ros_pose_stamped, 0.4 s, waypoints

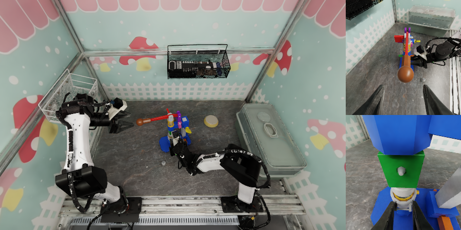R 328 40 93, 87 35 -34, 38 -93 0, 25. L 294 244 341, 34 -81 -48, -93 -38 -3, 57. Camera -115 47 883, 63 -1 -78, -1 -100 0
right_pose: {position: {x: 0.3283, y: 0.0403, z: 0.0932}, orientation: {x: -0.805, y: -0.157, z: -0.562, w: 0.109}}
right_gripper: {position: 0.0253}
left_pose: {position: {x: 0.2943, y: 0.2438, z: 0.3412}, orientation: {x: 0.710, y: -0.485, z: 0.430, w: 0.275}}
left_gripper: {position: 0.0575}

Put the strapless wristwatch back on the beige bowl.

right_pose: {position: {x: 0.3270, y: 0.0398, z: 0.1018}, orientation: {x: -0.803, y: -0.156, z: -0.564, w: 0.113}}
right_gripper: {position: 0.0135}
left_pose: {position: {x: 0.2922, y: 0.2432, z: 0.3401}, orientation: {x: 0.712, y: -0.483, z: 0.425, w: 0.281}}
left_gripper: {position: 0.0578}
